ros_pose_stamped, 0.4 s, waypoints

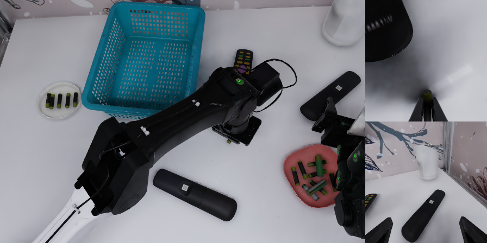R 365 -343 127, 96 -23 -16, -25 -96 -10, 87. L 357 -106 15, 15 -9 -98, -52 -86 0, 9. Camera 10 -15 724, 47 4 -88, 3 -100 -3
right_pose: {position: {x: 0.3646, y: -0.3429, z: 0.1269}, orientation: {x: 0.752, y: -0.127, z: 0.645, w: 0.046}}
right_gripper: {position: 0.0868}
left_pose: {position: {x: 0.3573, y: -0.1058, z: 0.0148}, orientation: {x: 0.959, y: -0.268, z: 0.084, w: 0.022}}
left_gripper: {position: 0.0093}

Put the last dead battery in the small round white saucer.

right_pose: {position: {x: 0.3647, y: -0.3430, z: 0.1272}, orientation: {x: 0.751, y: -0.128, z: 0.646, w: 0.046}}
left_pose: {position: {x: 0.3589, y: -0.1076, z: 0.0138}, orientation: {x: 0.959, y: -0.267, z: 0.090, w: 0.025}}
left_gripper: {position: 0.0000}
